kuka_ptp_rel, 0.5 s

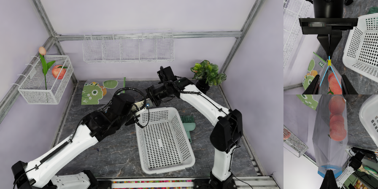R joints 32 111 106 -46 -48 86, 347 54 258, -3 85 -52, -62 -42 -66, 2. L joints -47 68 71 -38 -19 38, 281 82 302, 75 -35 -57, -66 -40 -63, 33. Camera -125 53 875, 64 -1 -77, -2 -100 -1

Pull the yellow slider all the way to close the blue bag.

R: PTP_REL {A1 0.14, A2 0.10, A3 0.08, A4 -0.02, A5 0.21, A6 -0.19}
R: GRIP(0.0)
L: PTP_REL {A1 -0.06, A2 0.04, A3 -0.06, A4 0.12, A5 -0.10, A6 0.19}
L: GRIP(34.3)
